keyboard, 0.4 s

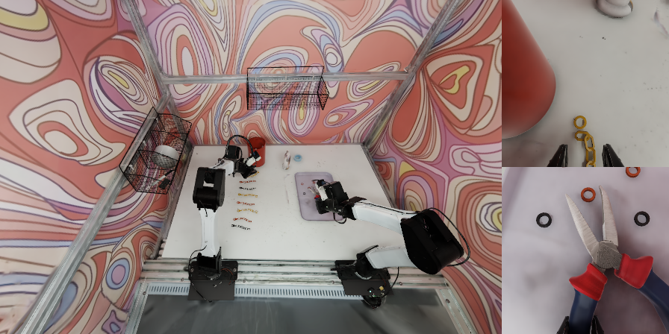R 307 847 442, -14 84 52, 96 0 27, 16. L -16 831 652, 62 68 38, 48 4 -87, 27. Camera 880, -3 78 63, 100 4 0

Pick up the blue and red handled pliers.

R> x15
